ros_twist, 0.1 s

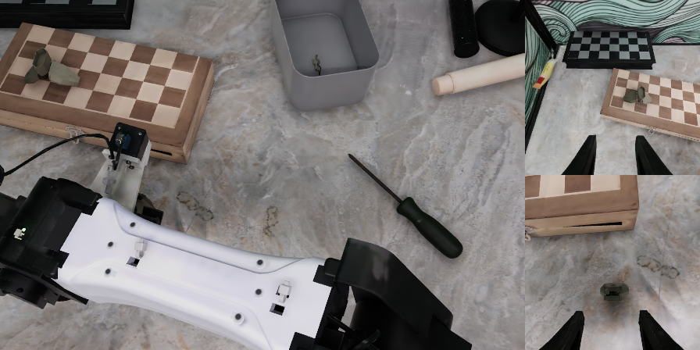R 285 144 59, 56 -8 -82, -28 -95 -10, 51. L 383 331 211, 81 -3 -59, -3 -100 0, 36. Camera 56 2 630, 44 -3 -90, -2 -100 2

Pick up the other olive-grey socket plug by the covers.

right_twist: {linear: {x: 0.005, y: 0.002, z: 0.001}, angular: {x: 0.00, y: 0.00, z: 0.00}}
right_gripper: {position: 0.052}
left_twist: {linear: {x: 0.000, y: 0.000, z: 0.000}, angular: {x: 0.00, y: 0.00, z: 0.00}}
left_gripper: {position: 0.036}
